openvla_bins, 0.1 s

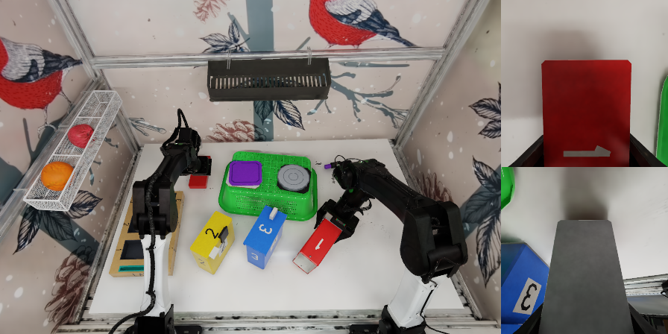R 233 202 844, -38 78 49, 76 57 -31, 62. L -201 15 1096, 9 25 96, 100 -1 -9, 68. Camera 894, -3 -63 -78

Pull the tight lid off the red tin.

128 129 127 127 128 128 58 128 129 129 128 127 129 76
